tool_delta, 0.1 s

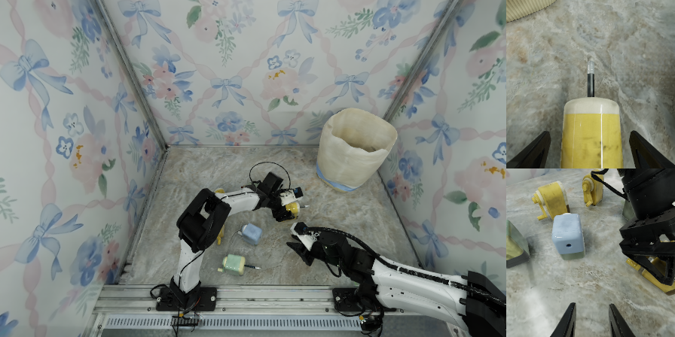R 141 780 293, -69 53 49, 58 0 82, 29. L 152 821 447, 69 71 11, 16 0 -99, 74. Camera 882, 0 78 63, 100 0 0

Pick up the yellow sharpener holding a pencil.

R500500500500500500501 L492503501500499499499
